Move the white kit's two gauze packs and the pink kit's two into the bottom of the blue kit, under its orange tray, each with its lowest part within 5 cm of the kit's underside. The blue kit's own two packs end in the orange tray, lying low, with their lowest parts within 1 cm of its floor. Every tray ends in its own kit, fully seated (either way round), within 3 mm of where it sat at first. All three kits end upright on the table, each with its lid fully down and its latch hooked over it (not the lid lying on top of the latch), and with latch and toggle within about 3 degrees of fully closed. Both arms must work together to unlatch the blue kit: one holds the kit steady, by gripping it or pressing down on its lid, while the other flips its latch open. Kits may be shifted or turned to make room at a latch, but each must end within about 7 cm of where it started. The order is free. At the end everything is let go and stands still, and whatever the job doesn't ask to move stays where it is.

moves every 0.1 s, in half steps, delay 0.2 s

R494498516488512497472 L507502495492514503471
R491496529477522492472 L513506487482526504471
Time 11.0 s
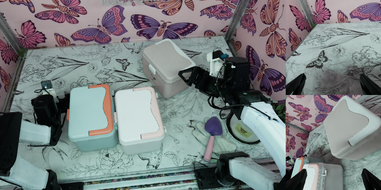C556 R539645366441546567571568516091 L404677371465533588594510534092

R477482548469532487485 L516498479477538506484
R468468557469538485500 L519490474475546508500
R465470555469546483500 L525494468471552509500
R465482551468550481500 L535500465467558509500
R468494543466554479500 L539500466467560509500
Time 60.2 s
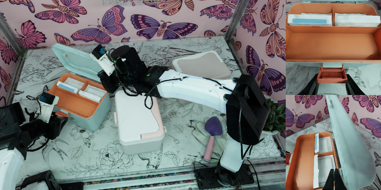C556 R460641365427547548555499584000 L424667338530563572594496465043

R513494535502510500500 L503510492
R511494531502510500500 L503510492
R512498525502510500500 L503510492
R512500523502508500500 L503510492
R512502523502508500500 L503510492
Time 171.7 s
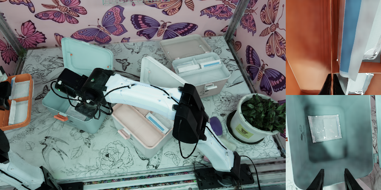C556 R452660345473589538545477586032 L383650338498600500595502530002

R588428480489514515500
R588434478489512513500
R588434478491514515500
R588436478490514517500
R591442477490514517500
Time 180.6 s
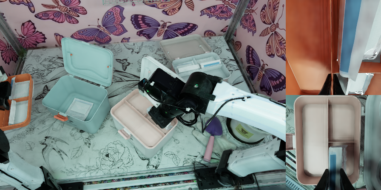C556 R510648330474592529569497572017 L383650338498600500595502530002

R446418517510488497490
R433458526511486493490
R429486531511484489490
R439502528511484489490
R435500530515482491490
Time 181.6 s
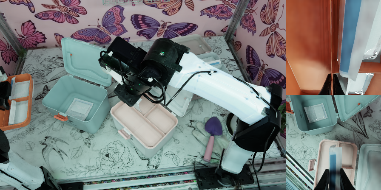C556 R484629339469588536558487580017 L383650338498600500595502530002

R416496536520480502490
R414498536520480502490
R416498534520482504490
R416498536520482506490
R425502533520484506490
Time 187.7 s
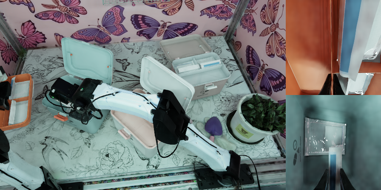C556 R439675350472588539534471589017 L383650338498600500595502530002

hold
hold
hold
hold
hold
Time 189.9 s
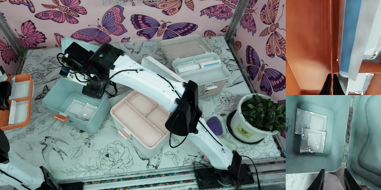C556 R457648360473589537524469592030 L383650338498600500595502530002

R590412551505468509500
R580424546505470509500
R569430537507472511500
R558430528509472513500
R560430524509472513500
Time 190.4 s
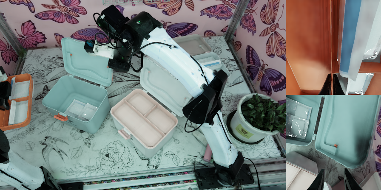C556 R476635375467587536514466593030 L383650338498600500595502530002

R562432524509472513500
R566438526509472513500
R572448523509472511500
R575454513507472509500
R574460507505472509500
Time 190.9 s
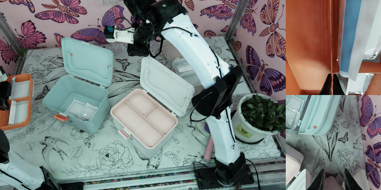C556 R490629386460585536506463593030 L383650338498600500595502530002

R547464496505476509500
R549480489500476504500
R558494483496476502500
R572498485494474501500
R560494484496480502500
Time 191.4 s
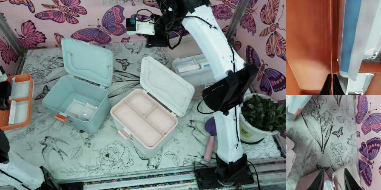C556 R504627393457584534497461592030 L383650338498600500595502530002

R558494479496480502500
R557502473494478501500
R563510470490476501500
R551500473494482503500
R553504473494482501500
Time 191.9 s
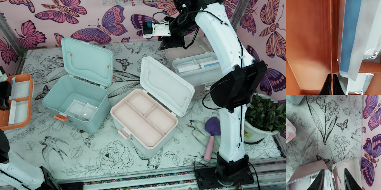C556 R517632395458587526488466593030 L383650338498600500595502530002

R551510467492478501500
R562514466492476501500
R545502468494482503500
R549506469494482503500
R543504468494482503500
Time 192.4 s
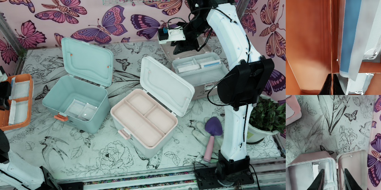C556 R531639396460590519480471594030 L383650338498600500595502530002

R546512464492482503500
R545508468492486503500
R537506469491488505500
R523500470493490507500
R515500467491492507500
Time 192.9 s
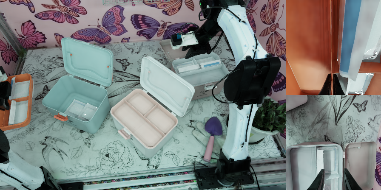C556 R542644396461591514473474593030 L383650338498600500595502530002

R511500469491494507500
R509494471491496509500
R507494471491498509500
R507496471491498509500
R507498471489498509500
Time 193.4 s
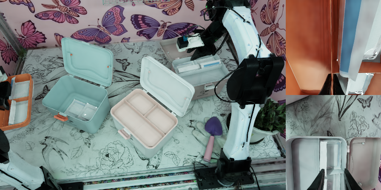C556 R547646396462592512471476592030 L383650338498600500595502530002

R503494470491498507500
R497492472491498507500
R493490471491498509500
R493490471491498509500
R493490473493498509500
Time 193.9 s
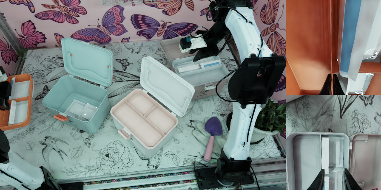C556 R550648396462592511471477593030 L383650338498600500595502530002

R493490473493498509500
R492490477493498507500
R494484483
R495484489
R499486494
R500490500
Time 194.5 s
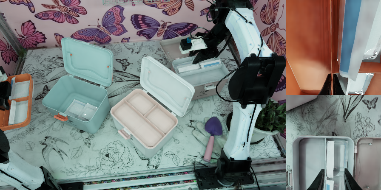C556 R549648393458591506470481594030 L383650338498600500595502530002

R500496502
R502502504
R502504504
R502504504
R502502504
R502502504
R502502504
R502504502
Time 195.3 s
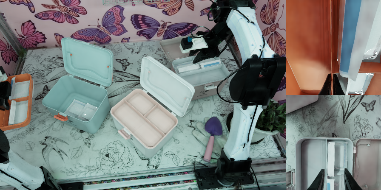C556 R549646392458590507470479593030 L383650338498600500595502530002

R502506502
R502506502
R502506502
R500506502
R500506502
R500504502
R500504502
R500504502
R500504502
R500504502
R500504502
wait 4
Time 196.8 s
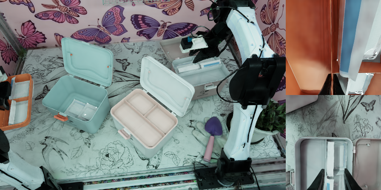C556 R549646392458590507470479593030 L383650338498600500595502530002

R503526506494500499500
R505552515486502499500
R505566515482502498500
R505566513482502498500
R505550509486502499500
R504536504490502499500
R504524502492502499500
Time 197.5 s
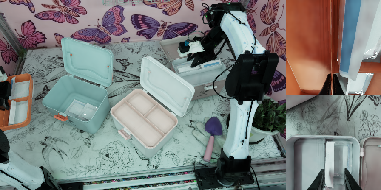C556 R549656395458591499470488595030 L383650338498600500595502530002

R501516508
R501510512498500500500
R499508510
R500506502
R500502496
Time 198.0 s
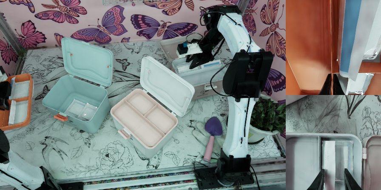C556 R549661397459591497470490595030 L383650338498600500595502530002

R500506496498500500500
R500512498
R500514496
R501518492
R501522486494502499500
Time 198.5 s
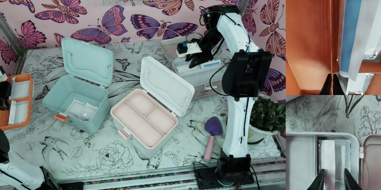C556 R548661399458591498470489595030 L383650338498600500595502530002

R501524486494502499500
R501524486492500499500
R501524486490500499500
R501524486490500499500
R501522486490500499500
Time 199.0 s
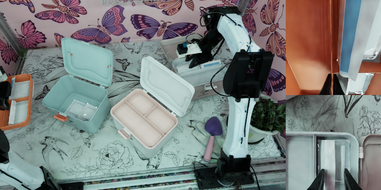C556 R548662399458591499471487595030 L383650338498600500595502530002

R501522486490500499500
R501524486490500499500
R501524486490500499500
R501524486490500499500
R501524486490500499500
R501522486490500499500
R501508488492500499500
R501492492496500500500
R504490484
R506490476
R505502470492500499500
R505508468492502499500
R505506470492502499500
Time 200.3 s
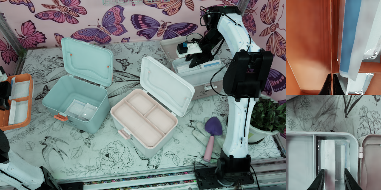C556 R549661399458591499471487595030 L383650338498600500595502530002

R504504484
R502488502502500500500
R499486508
R499490506
hold
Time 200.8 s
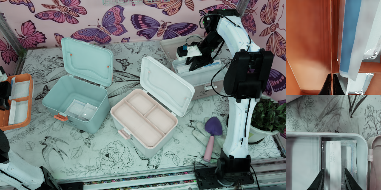C556 R549663397458591497471490595030 L383650338498600500595502530002

R501512490494500499500
R501516488494500499500
R501520488
R501518490
R501510492
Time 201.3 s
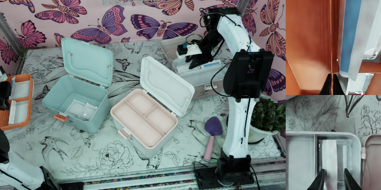C556 R549663398458591498471488595030 L383650338498600500595502530002

R501504494
R501504492
R501504492
R501502492
R501502494
R500498496
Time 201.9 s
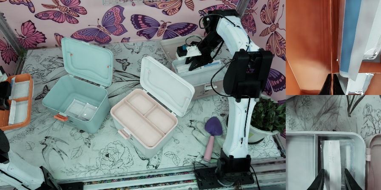C556 R549665398458591497471489595030 L383650338498600500595502530002

R500496496
R500494498
R500494498
R500494498
R500494498
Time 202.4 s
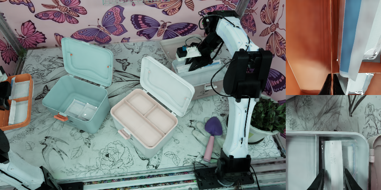C556 R549665397458591496471490595030 L383650338498600500595502530002

R500494498
R500494498
R500494498
R500494498
R500494498
R500496498
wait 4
R503500492500500500486
R504500484500500500486
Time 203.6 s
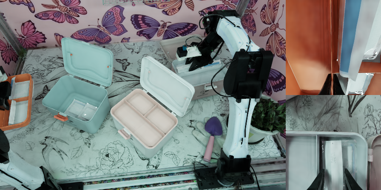C556 R549665397458591497471490595030 L383650338498600500595502530002

R503498488500500500476
R502498500504500500483
R503500508504500500488
R503502508504500500488
R503500510504500500488
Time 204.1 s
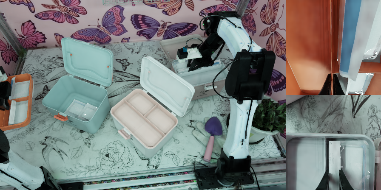C556 R549665394459591495470492595013 L383650338498600500595502530002

R502480502
R503460492
R502440496506500501490
R502426502512500501490
R502442502510500501490
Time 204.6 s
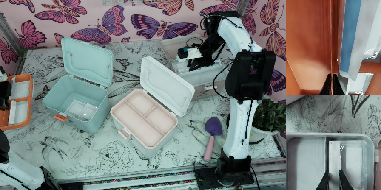C556 R549663394459591496471491595013 L383650338498600500595502530002

R500468496
R500488496
R500496498
hold
hold
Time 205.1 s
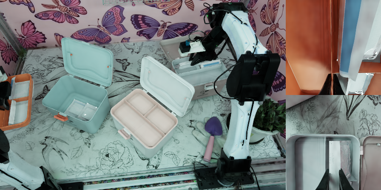C556 R549655394458591501471486595013 L383650338498600500595502530002

hold
hold
hold
hold
R500504502
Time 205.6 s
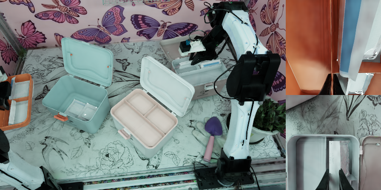C556 R549654394458591501471486595013 L383650338498600500595502530002

R500504502
R500504502
R500504500
R500504500
R498506500
R498506500
R498504500
R498504500
R498504500
R498504500
R500504500
R500504500
R498504500
R500504500
R500504500
R498504500
R500504500
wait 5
R500470500510500501490
R500440500520500500490
R498396498532506503490
R496354496544510506490
R466338499547514513490
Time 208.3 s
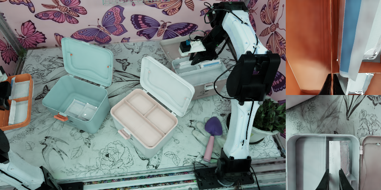C556 R550654394458591501471485594013 L383650338498600500595502530002

R437344506542518518490
R415382508530516521490
R399416508518514522490
R405434509512512521490
R411428510514514521490
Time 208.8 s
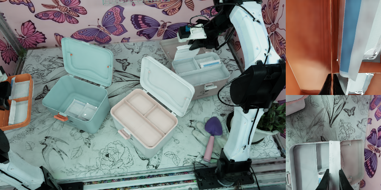C556 R542633394454586522478465591013 L383650338498600500595502530002

R413424510516514522490
R415432510514514521490
R413430506516512522490
R415428504516514520490
R417426504518514518490
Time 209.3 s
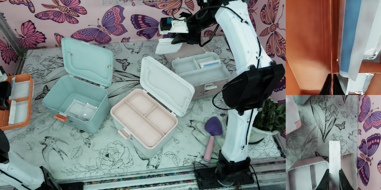C556 R525626394447580528486460590013 L383650338498600500595502530002

R410414495520518520490
R402408491522520520490
R407414483520522520490
R418408478520524520490
R434416480518524520490
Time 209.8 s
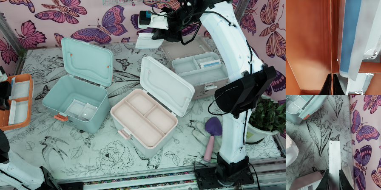C556 R506617391442574533493455589013 L383650338498600500595502530002

R442412472516526520490
R443414464516526522490
R442412458514526521490
R440422452512526521490
R444430452510528523490
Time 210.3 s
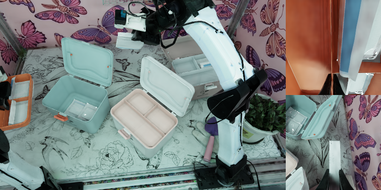C556 R490613383441571538502454589013 L383650338498600500595502530002

R444440452506528523490
R467442471508524521490
R464448478508524521490
R456458480506526521490
R440470472504526520490
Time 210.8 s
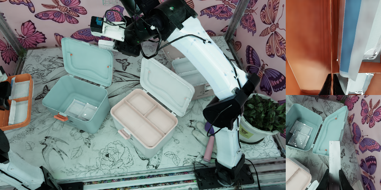C556 R477612371442571540510457590013 L383650338498600500595502530002

R450470477504520518490
R445486491502522518490
R439502504500526518490
R425510503500528520490
R438500500502522518490
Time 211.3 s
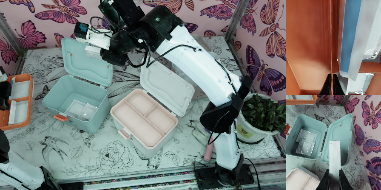C556 R468612364442570543519460590013 L383650338498600500595502530002

R436498502504522520490
R433496508506524523490
R423504511506526525490
R437498508506522523490
R437500506506522523490
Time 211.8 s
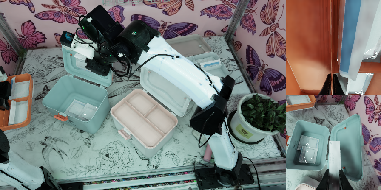C556 R456621362445570545528465589013 L383650338498600500595502530002

R439496508506522525490
R435498508506522525490
R437500506506518523490
R445496505506516521490
R455480506508514521490
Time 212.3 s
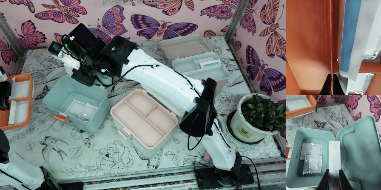C556 R445630360446570547536468588013 L383650338498600500595502530002

R463468507510514521490
R465464507510512521490
R467462505510510521490
R469462505510510519490
R471462505510510519490
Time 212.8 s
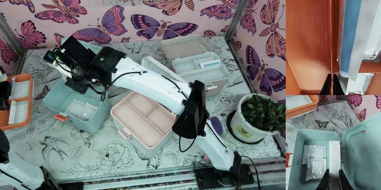C556 R440637359447570548539470587013 L383650338498600500595502530002

R471466505510510519490
R471466505510508517490
R475464508510508517490
R479466508509508515490
R483462508510508517490
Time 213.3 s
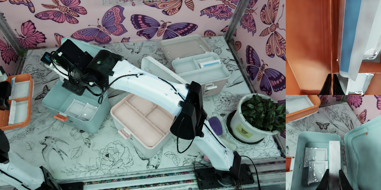C556 R438638358446569548540471587013 L383650338498600500595502530002

R483454508510508517490
R485454507510508517490
R487452507510508517490
R487456505509506515490
R491462505507504513490
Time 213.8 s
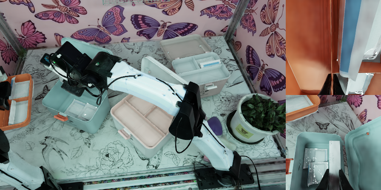C556 R436639359446569549541470586013 L383650338498600500595502530002

R498468504505502509490
R500480502
R504486500
R504488498
R504490498
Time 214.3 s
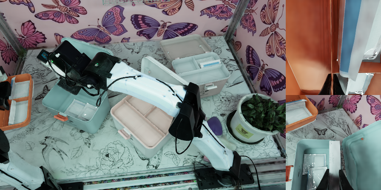C556 R434636359444564553545470584013 L383650338498600500595502530002

R504490498
R504490498
R504492498
R502494498
hold
R500504500
R500506500
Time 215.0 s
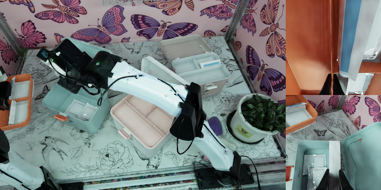C556 R435634359443563553545470584013 L383650338498600500595502530002

R500506500
R500506500
R500506498
R500506498
R500506500
R500506500
R500506500
R500506500
R500506500
R498534504495500491490
R495564510491500485490
R493570511491500485490
R484600517492500481490
R482620522490500479490
R481614526492500483490
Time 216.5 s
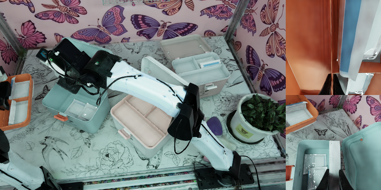C556 R434636359444565552544470585013 L383650338498600500595502530002

R489616527492500481490
R498612526492502481490
R500616524492502481490
R498626522492502481490
R496632522492502481490
